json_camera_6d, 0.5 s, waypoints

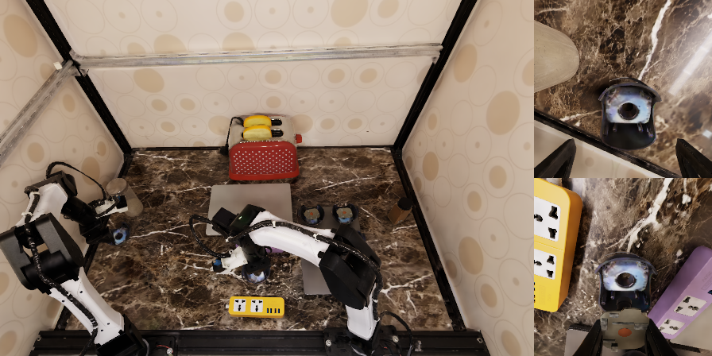R -30 252 833, 6 61 79, -30 -75 59, 36. L -526 165 934, 19 53 82, 49 67 -55, 92. Camera 903, -3 -61 -79
{"right": {"position": [-0.030, 0.252, 0.833], "rotation": [-0.952, 0.273, -0.140, -0.301, -0.747, 0.593], "gripper": 0.036}, "left": {"position": [-0.526, 0.165, 0.934], "rotation": [0.850, -0.509, 0.135, 0.492, 0.675, -0.551], "gripper": 0.092}}

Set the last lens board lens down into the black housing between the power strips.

{"right": {"position": [-0.035, 0.260, 0.845], "rotation": [-0.951, 0.276, -0.136, -0.303, -0.758, 0.577], "gripper": 0.026}, "left": {"position": [-0.525, 0.166, 0.934], "rotation": [0.849, -0.510, 0.135, 0.491, 0.671, -0.555], "gripper": 0.092}}
